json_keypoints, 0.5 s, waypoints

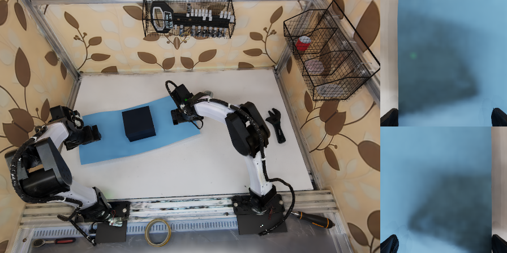R 399 -30 43, 36 15 -92, 23 -97 -7, 91. L 301 403 47, 32 0 -95, 28 -95 9, 93. Camera -140 -21 875, 51 -3 -86, -5 -100 1
{"right": {"points": [355.1, -47.4, 153.1, 386.1, 24.3, 46.4, 411.4, -83.7, 39.1]}, "left": {"points": [261.7, 402.8, 160.7, 316.6, 349.4, 52.4, 284.8, 457.3, 42.0]}}

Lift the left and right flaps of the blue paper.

{"right": {"points": [354.8, -41.9, 153.7, 384.4, 34.6, 50.0, 412.0, -72.2, 38.4]}, "left": {"points": [262.3, 401.2, 161.3, 317.5, 344.0, 55.3, 287.9, 451.6, 41.4]}}
